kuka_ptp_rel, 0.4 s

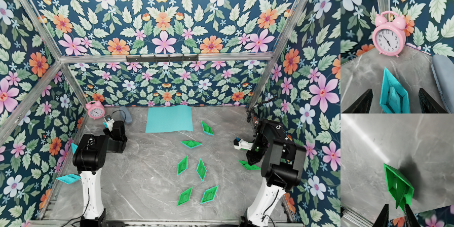R joints -18 116 86 -73 1 -67, 305 -408 64, -23 6 -97, 72 -66 -21, 21. L joints -3 130 65 44 -40 -15, 541 384 68, 75 61 -27, 63 -78 1, 67. Camera -85 -24 910, 65 4 -76, 2 -100 -3

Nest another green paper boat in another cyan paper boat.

R: PTP_REL {A1 0.03, A2 0.45, A3 -1.16, A4 1.62, A5 -0.01, A6 0.03}
R: GRIP(21.0)
L: PTP_REL {A1 0.00, A2 2.44, A3 0.16, A4 2.24, A5 0.00, A6 0.01}
L: GRIP(66.1)
